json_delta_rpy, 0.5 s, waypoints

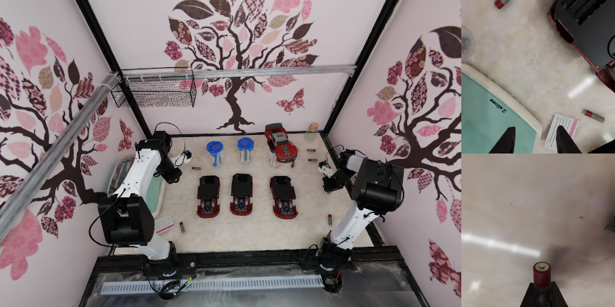R 308 -427 27, 9 6 -99, 25 -97 -4, 13. L 310 304 181, 18 0 -98, -70 -70 -13, 40. Camera -150 49 860, 65 0 -76, -3 -100 -3

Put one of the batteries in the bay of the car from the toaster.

{"right": {"position": {"x": -14.6, "y": 106.0, "z": 146.7}, "rotation": {"roll": -1.4, "pitch": -3.2, "yaw": 19.1}, "grip": 0.00}, "left": {"position": {"x": -0.2, "y": -0.2, "z": 0.1}, "grip": 0.42}}
